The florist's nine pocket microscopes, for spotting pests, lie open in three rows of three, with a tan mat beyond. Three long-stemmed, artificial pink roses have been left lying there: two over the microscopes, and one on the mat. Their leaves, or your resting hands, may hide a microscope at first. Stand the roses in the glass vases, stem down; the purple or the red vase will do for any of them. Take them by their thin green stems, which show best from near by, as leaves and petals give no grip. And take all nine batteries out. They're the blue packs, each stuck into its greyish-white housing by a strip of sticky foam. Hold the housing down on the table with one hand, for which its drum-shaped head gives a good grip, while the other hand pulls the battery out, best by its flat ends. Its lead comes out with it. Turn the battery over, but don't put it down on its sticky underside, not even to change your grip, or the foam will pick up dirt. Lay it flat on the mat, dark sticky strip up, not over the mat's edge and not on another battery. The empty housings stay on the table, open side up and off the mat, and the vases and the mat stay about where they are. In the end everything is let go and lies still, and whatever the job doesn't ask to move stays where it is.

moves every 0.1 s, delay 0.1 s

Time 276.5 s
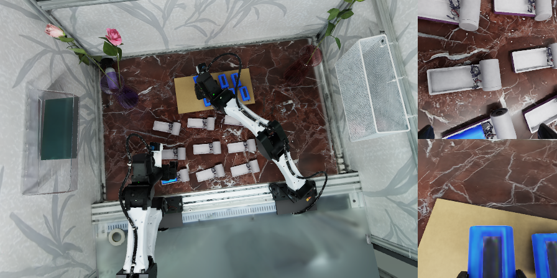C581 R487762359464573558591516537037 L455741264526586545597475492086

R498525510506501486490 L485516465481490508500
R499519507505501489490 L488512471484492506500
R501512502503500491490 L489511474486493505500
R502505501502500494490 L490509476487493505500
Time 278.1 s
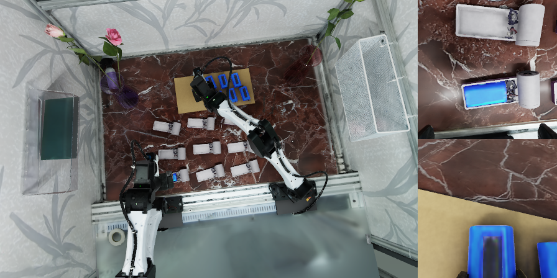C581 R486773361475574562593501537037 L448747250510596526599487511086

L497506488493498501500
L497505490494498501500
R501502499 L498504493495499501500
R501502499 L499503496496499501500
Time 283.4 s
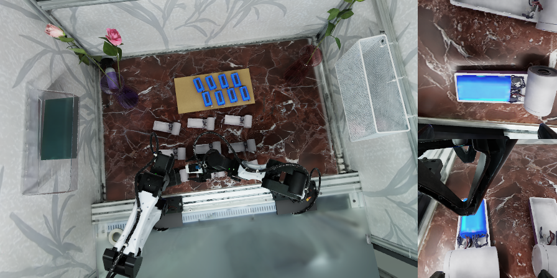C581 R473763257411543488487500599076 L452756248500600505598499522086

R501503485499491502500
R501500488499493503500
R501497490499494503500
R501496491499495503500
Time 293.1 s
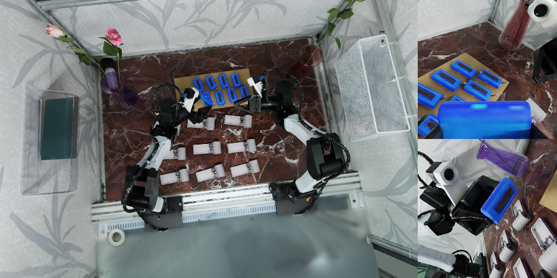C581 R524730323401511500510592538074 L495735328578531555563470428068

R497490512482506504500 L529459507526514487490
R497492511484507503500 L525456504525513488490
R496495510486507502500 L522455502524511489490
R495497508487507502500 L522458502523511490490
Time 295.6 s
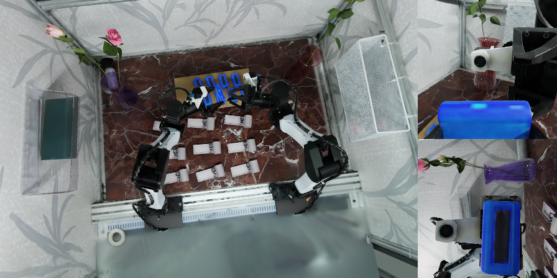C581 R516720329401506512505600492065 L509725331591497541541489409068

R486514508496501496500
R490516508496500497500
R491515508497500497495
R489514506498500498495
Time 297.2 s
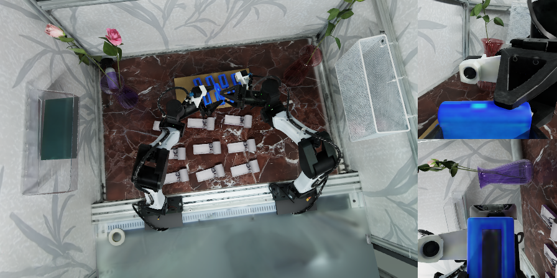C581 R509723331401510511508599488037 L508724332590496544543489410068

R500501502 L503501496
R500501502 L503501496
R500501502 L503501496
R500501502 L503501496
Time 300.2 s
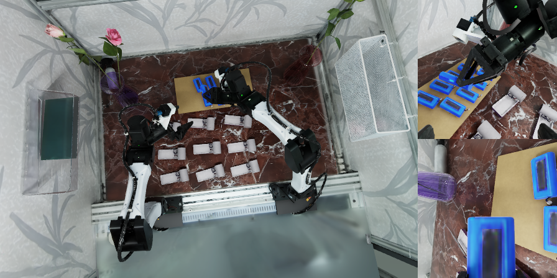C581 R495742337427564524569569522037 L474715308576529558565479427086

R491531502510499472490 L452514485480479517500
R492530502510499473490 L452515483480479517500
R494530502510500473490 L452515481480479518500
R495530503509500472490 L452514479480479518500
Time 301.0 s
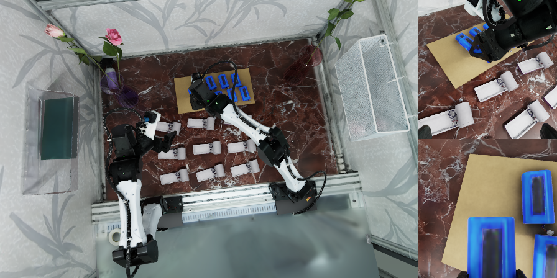C581 R481758341463583542590521537037 L457715295548561563586480453090

R507532500503502483490 L465511483486485514500
R507525502503502486490 L468509487488487513500
R507516502502502490490 L471506491491489511500
R505512500501501493490 L472505492492489511500
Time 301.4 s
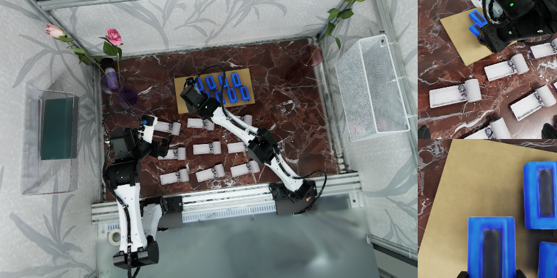C581 R480768341477585546593505538037 L452717290538571559591483463092

R505510498499501495490 L473504492493489511500
R505510498499501496490 L473502492493489511500
R505512497499500497490 L473501492493489510500
R504513496498500497490 L474501492493489510500
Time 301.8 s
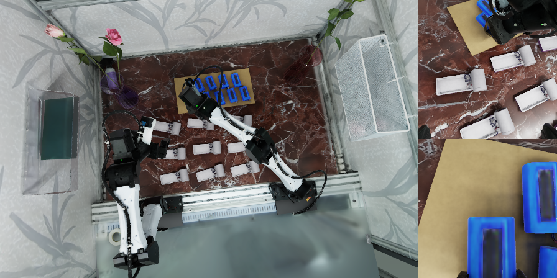C581 R480769342479585548593501537037 L450718288533575557593485466092

R504514496498500497490 L474502491493489510500
R504515496498500497490 L475502492493490509500
R503514496498500497490 L477501494495491508500
R503511496 L478500497496492507500
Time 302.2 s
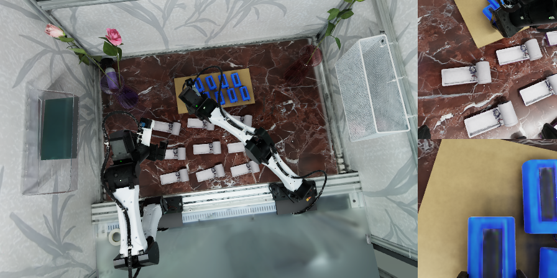C581 R480770342480585548593500537037 L448718286528579555595487470092

R503509496 L479500498496492507500
R503507496 L480500499497493507500
R503506497 L481500499497493507500
R503506497 L482500499497493506500
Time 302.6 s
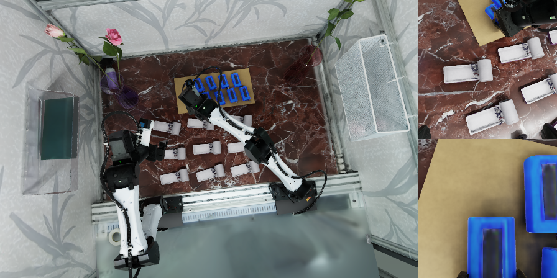C581 R480772342481586548593499538037 L447718286526579555595488472092

R503506497 L484501500497494505500
R503506497 L489502500497496504500
R503506497 L493504500497498502500
R502505498 L497503500
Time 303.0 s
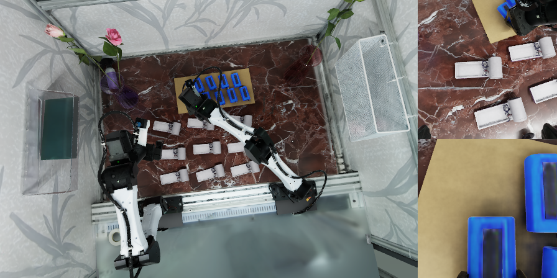C581 R481772342481586548593499538037 L443717286520581555597492476092

R502503498
R501502499
hold
hold
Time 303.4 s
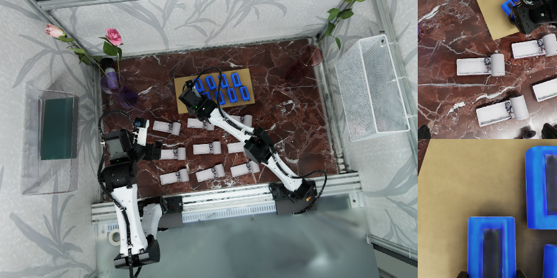C581 R481773341482586547593499538037 L442718285519582553597492478092

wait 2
R500499500500501501514 L502502501500500501500
R499498500500501501514 L504504501499499501500
R499494501500501501513 L505506501499498502500
R499491500 L505508501498497502500
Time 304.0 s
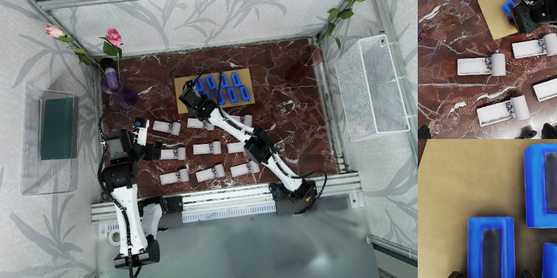C581 R481774341483587547593499537049 L443718285518583553597493477092

R500478499 L505510501498496502500
R500467498 L504512501497496502500
R507457495 L503513500497496502500
R514451493 L502513500497496501500
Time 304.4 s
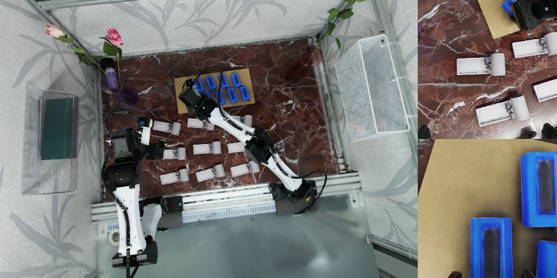C581 R481771341483587547593499537050 L444718286516584553597495478092

R521449490 L502513500497496501500
R528445489500500501505 L503513500497496501500
R533445489501500502505 L504514500497496501500
R536451488 L503514500497496501500
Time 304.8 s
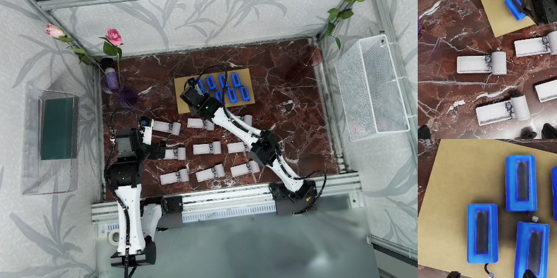C581 R485762338484587546593498537052 L445720286514585552598497480092

R538458490502499503505 L503514500497496501500
R539463492502499504505 L502513500497496501500
R539466491502498504500 L503513500497496501500
R536465491502498505506 L503513500497496501500
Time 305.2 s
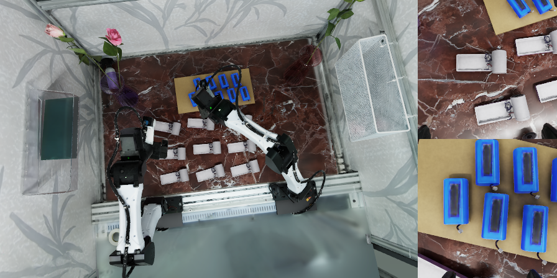C581 R499752332487588545593496536059 L446721286511586550598498482092

R535465490502498505506 L503514500497496502500
R534466489502497505500 L503514500497496502500
R536467488502497505505 L502512500498497501500
R537469487502497505505 L500510499498497501500
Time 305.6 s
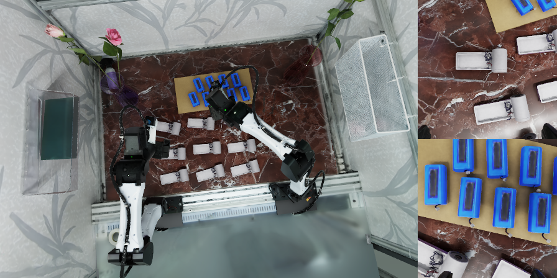C581 R512745328487588545593496535065 L447723286509587549599499484092

R537470486501497504500 L500509499
R537471486501497504506 L500509499
R537472485501497504505 L501509499
R539475482500497503500 L501507499
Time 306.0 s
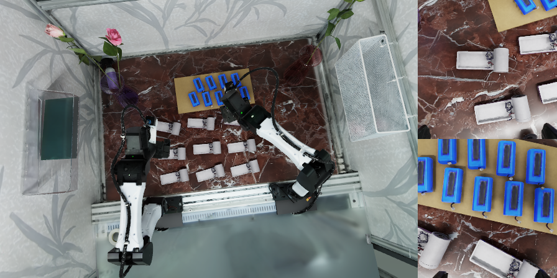C581 R524738324485587546594497535072 L447724286508587549599500485092

R540476481500497502505 L500504500
R541477480499497502505
R541479480498497501500
R541480479498496501506
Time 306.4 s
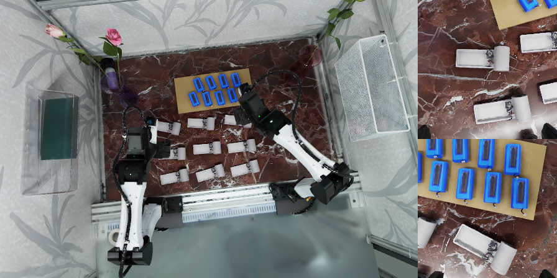C581 R536732320484587548594498534078 L447725286507587548599500486092

R541481477498496501506
R540483476498496501500
R540483476498496501505
R540484476498495501505
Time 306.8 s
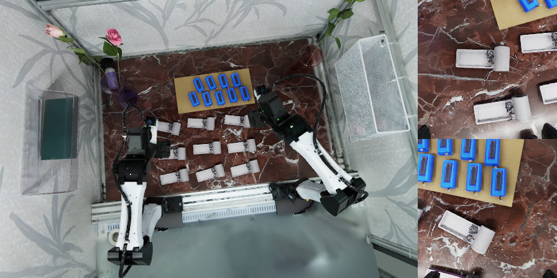C581 R549726316485586548594498533084 L447725286507587548599500486092

R539485475497495501500
R539487473497495501505
R536490473497495501505
R533494473497494501500
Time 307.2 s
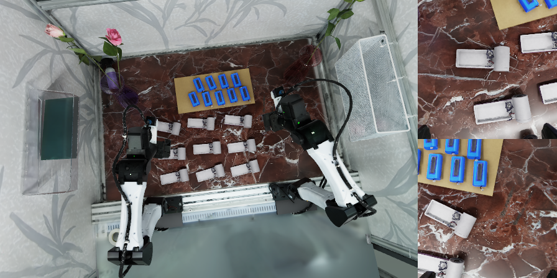C581 R563720311485586548595498532091 L447725286507587548599500486092

R524496477497494501500
R515504479497494501500
R509510481497494501500
R507513483497495502500
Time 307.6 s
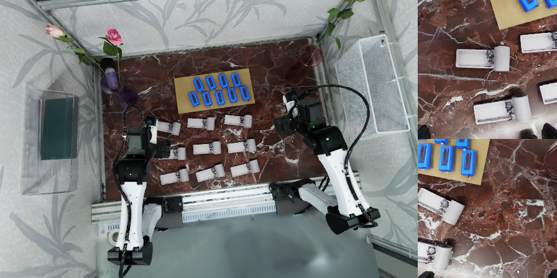C581 R571719307486587547594497533092 L447725286507587548599500486092

R506509486499496502500
R504505488500496503500
R503503490501496503500
R503502492501496504500
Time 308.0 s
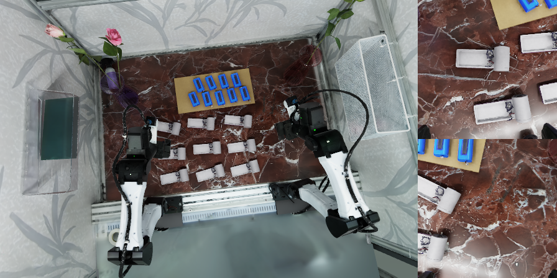C581 R574723304487589544594497534092 L447725286507587548599500486092

R502503492502497503500
R502503493502497504500
R499500494502497504500
R498497497502497504500
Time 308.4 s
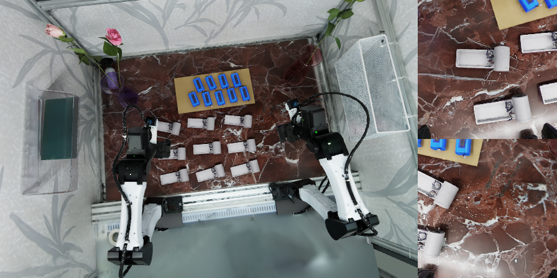C581 R576726302486589543594498534092 L447725286507587548599500486092

R496496498503497503500
R496496498503497503500
R497496498502497503500
R498497498502497503500
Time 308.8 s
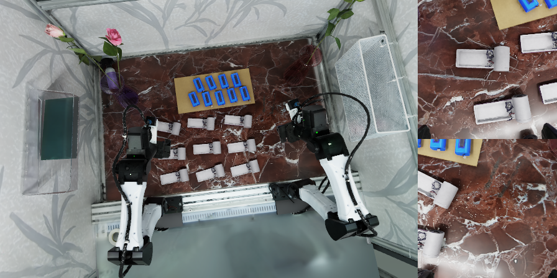C581 R576726302486589544594498535092 L447725286507587548599500486092

R497497497502498503500
R498499498501498502500
R498499499
hold
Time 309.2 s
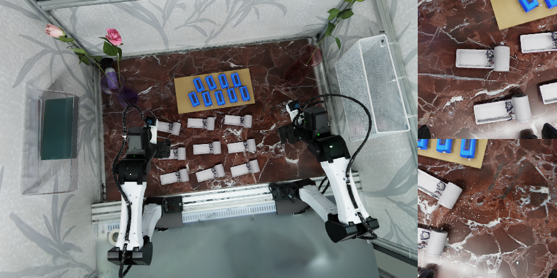C581 R576725301483588545593499537092 L447725286507587548599500486092

hold
hold
hold
hold
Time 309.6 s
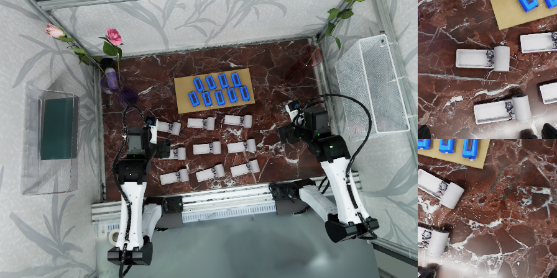C581 R575725301482588545593500537092 L447725286507587548599500486092

hold
hold
hold
hold
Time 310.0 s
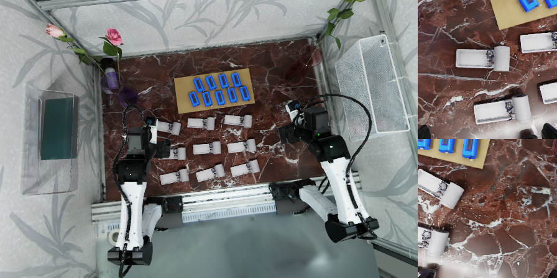C581 R575725301482588545593500537092 L447725286507587548599500486092

hold
hold
hold
hold
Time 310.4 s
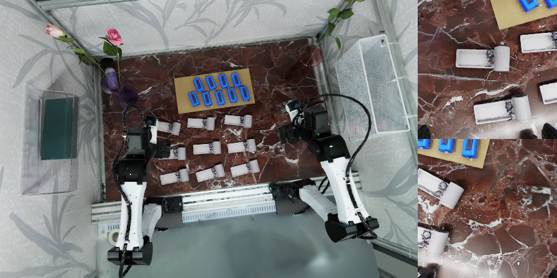C581 R575725301482588544593500537092 L447725286507587548599500486092

hold
hold
hold
hold
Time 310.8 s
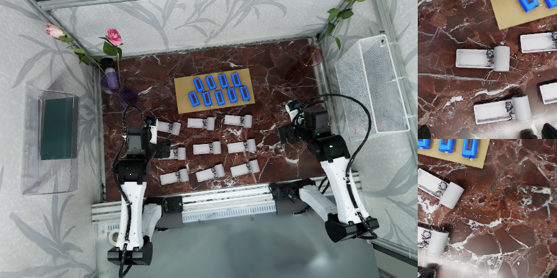C581 R575725301482588544593500537092 L447725286507587548599500486092

done
